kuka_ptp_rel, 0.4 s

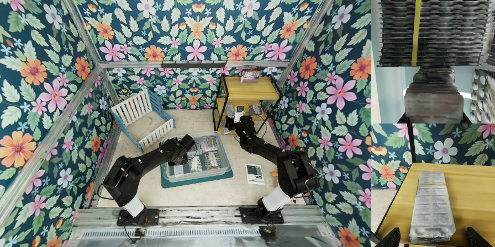R joints 13 94 54 24 10 4, 489 -220 198, 96 5 -28, 5 -100 0, 74. L joints -43 93 65 -52 -12 -50, 261 116 82, 26 5 -97, 15 -99 -1, 43. Camera -120 73 885, 63 -1 -77, -1 -100 0

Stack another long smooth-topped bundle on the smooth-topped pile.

R: PTP_REL {A1 -0.42, A2 3.39, A3 3.70, A4 -0.27, A5 -0.38, A6 -0.13}
R: GRIP(74.6)
L: PTP_REL {A1 -0.02, A2 -0.06, A3 -0.11, A4 0.00, A5 0.00, A6 -0.02}
L: GRIP(29.5)
